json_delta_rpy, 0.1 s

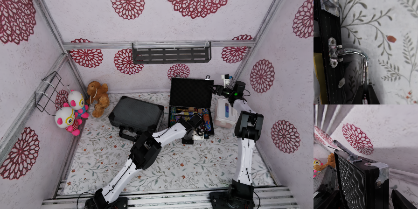R 657 -350 153, 65 75 -11, 57 -58 -59, 76. L 336 -158 16, 21 -29 -93, -95 16 -26, 9. Camera -95 71 868, 65 -3 -76, -5 -100 0

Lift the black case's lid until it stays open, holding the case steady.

{"right": {"position": {"x": -13.2, "y": -0.8, "z": 2.6}, "rotation": {"roll": 0.2, "pitch": 0.3, "yaw": 0.0}, "grip": 0.82}, "left": {"position": {"x": 1.0, "y": -1.3, "z": 0.4}, "rotation": {"roll": -0.2, "pitch": -0.2, "yaw": 0.0}, "grip": 0.28}}
